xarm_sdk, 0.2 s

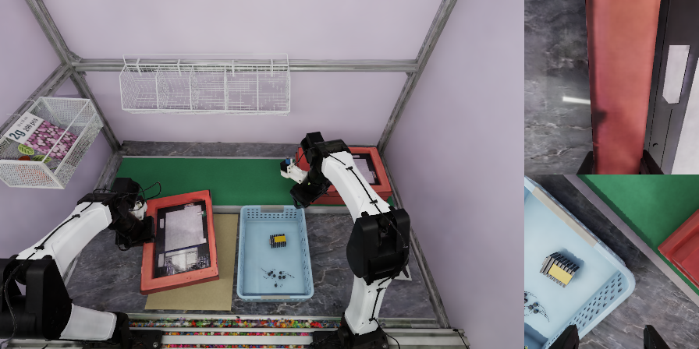R 367 -191 157, 7 17 -98, 68 -73 -7, 45. L 263 282 88, 10 -11 -99, 20 -97 13, 31. Camera -108 -61 873, 63 0 -78, 0 -100 1
right.set_servo_cartesian([366.5, -191.2, 156.6, -175.7, -9.7, 42.2])
right.set_gripper_position(405)
left.set_servo_cartesian([262.6, 282.3, 88.0, 172.7, -4.5, 12.4])
left.set_gripper_position(281)

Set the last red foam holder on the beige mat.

right.set_servo_cartesian([338.3, -154.8, 147.0, -178.1, -13.7, 71.3])
right.set_gripper_position(414)
left.set_servo_cartesian([255.3, 250.3, 74.0, 170.7, -9.7, 0.3])
left.set_gripper_position(0)
